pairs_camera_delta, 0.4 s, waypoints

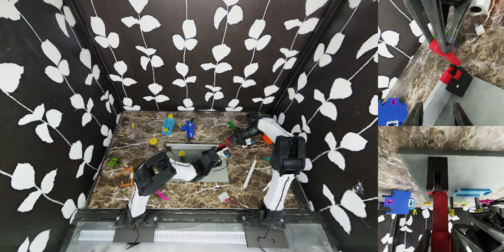R 234 93 903, -71 45 54, 0 77 -63, 19. L 157 144 882, 48 -38 79, 53 85 8, 33. Camera 883, 1 -63 -77

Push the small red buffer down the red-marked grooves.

R: position x=-8 y=-5 z=+0 rotation rx=+0.3 ry=-1.0 rz=+2.5 grip=-19 | L: grip=+1
